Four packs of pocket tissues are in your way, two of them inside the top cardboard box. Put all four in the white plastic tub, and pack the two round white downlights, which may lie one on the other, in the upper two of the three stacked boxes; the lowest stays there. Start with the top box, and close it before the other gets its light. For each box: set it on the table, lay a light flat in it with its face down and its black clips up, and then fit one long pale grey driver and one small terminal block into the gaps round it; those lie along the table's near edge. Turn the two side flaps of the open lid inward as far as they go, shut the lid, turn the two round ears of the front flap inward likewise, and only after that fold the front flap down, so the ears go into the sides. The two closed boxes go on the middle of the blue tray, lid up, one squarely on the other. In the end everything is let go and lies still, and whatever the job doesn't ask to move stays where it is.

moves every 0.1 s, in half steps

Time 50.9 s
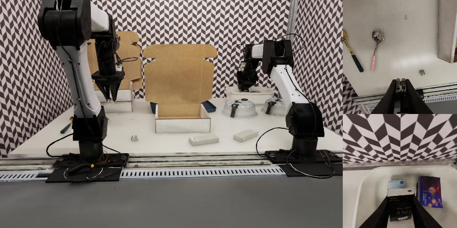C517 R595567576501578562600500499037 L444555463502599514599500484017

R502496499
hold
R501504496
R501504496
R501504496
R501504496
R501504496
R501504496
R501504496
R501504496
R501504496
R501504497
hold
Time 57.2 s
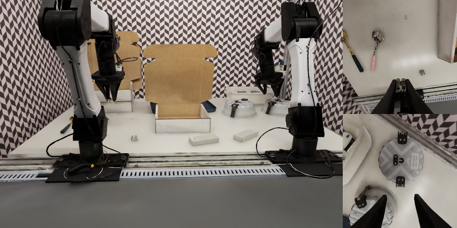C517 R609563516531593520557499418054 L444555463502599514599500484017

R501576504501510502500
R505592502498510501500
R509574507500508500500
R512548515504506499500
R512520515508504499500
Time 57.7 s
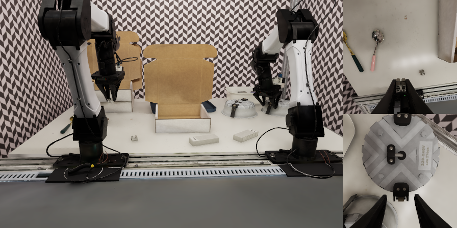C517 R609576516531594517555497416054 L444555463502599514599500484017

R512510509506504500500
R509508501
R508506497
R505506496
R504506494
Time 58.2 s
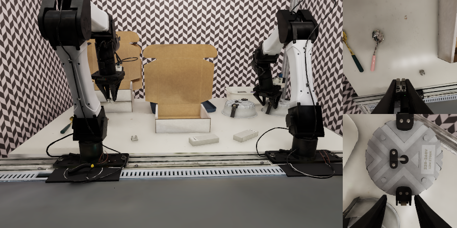C517 R609576517531593519554500416054 L444555463502599514599500484017

R504506494
R504504494
R503502497
hold
hold
hold
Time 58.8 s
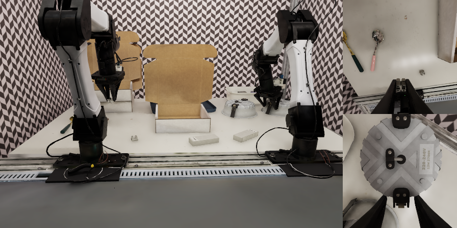C517 R610577517531593519553499415054 L444555463502599514599500484017

R500498500500500500460
R500500500500500500460
R500498500500500500464
R500500500500500500476
R500498500500500500476
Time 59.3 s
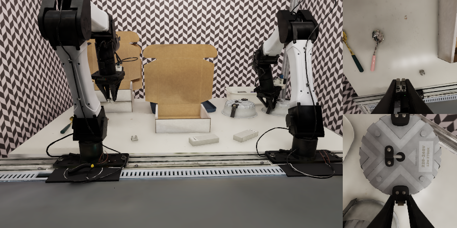C517 R610577517531593519553499415024 L444555463502599514599500484017

R500498500500500500476
R500476500
R500452500
R499414498
R498378501
R499368496506500500490
R497372486506500500490
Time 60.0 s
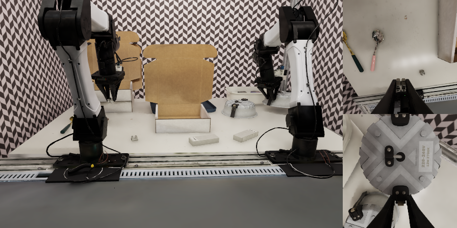C517 R610565517531593517553498415024 L444555463502599514599500484017

R497398478
R497424480
R497448486
R497460492
R498460501508500499490
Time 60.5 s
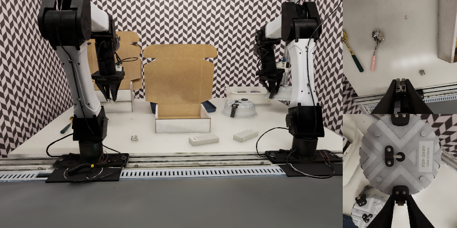C517 R610558513531594514553495415024 L444555463502599514599500484017

R498460505510500499490
R498458507510500499490
R498458507512500498490
R498462507510500499490
R499472504508500499490
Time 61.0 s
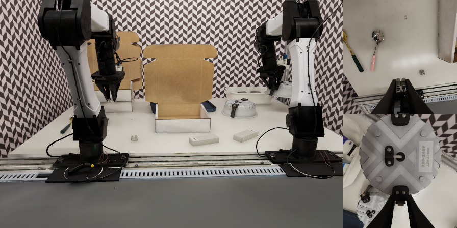C517 R610554514531593517552498415024 L444555463502599514599500484017

R501488504
hold
R500506500
R500506500
R502506499
R502506499
R502506499
R500506500
R500506500
R500506500
R502506499
R500506500
R500506500
R500506500
R500506500
R500506500
R500506500
R486504479500486500490
R472502457502474499490
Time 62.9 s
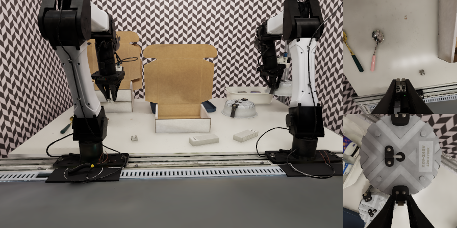C517 R610553514531593518553499415024 L444555463502599514599500484017

R448492423506452498490
R426464409515432499490
R412448406522418503490
R409452409523412505490
R406466408519408506490
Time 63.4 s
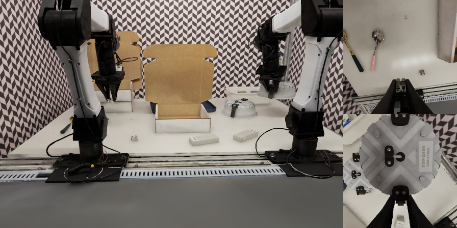C517 R598552489524592531583498444024 L444555463502599514599500484017

R405478404515406505490
R402480401513404506490
R399478400513404506490
R389482401510404505490
R381488402506402504490
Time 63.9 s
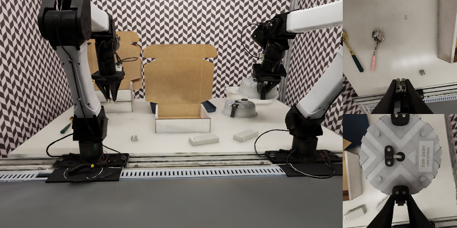C517 R580548469501589546600500499024 L444555463502599514599500484017

R367496422499404503490
R360500439496406501490
R353504473494414500490
R347498499494420502490
R339488531496428506490
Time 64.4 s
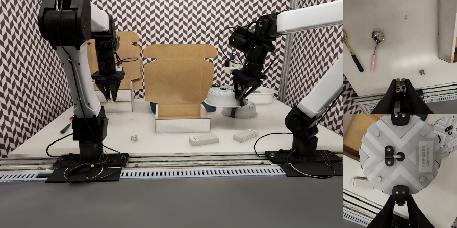C517 R559552459486593535587495549024 L444555463502599514599500484017

R330478547500430511490
R336476551501434515490
R343482547501436515490
R374500540499448515490
R402514534499460515490
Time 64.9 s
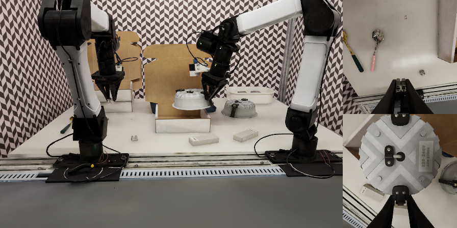C517 R533555469480595523565495576024 L444555463502599514599500484017

R431514522500472517490
R449506518502480518490
R457490511503486520490
R464484506502490518490
R471486502500492517490
